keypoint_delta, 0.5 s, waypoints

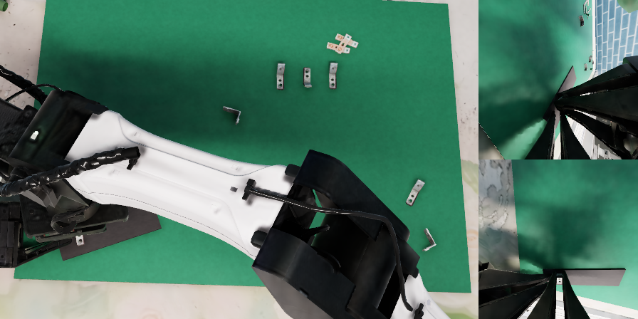R -121 830 209, -8 100 -3, 97 8 22, 7. L -142 835 191, 85 52 11, 53 -83 -17, 6. Camera 854, 7 94 32, 100 -7 0

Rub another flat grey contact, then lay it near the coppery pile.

R566502524508501500493500497 L497511491493518497483522494
